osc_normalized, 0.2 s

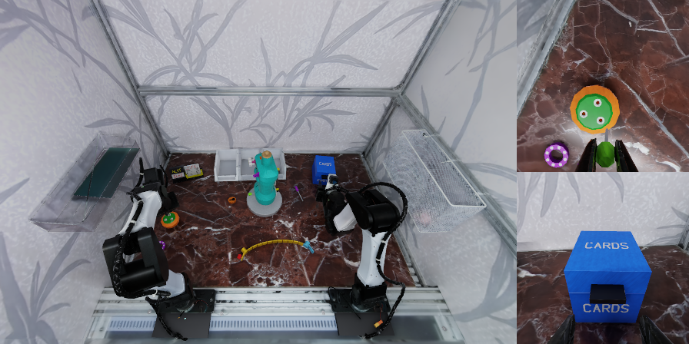R 469 -272 81, 98 -11 -15, -11 -99 0, 51. L 310 423 123, 31 19 -93, 49 -87 -2, 12. Camera -120 57 887, 63 -1 -77, 0 -100 1

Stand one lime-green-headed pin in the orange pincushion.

[0.000, 0.000, 0.000, 0.000, 0.000, 0.000, -0.16, 0.000, 0.003, -0.002, 0.004, 0.001, 0.000, 0.89]
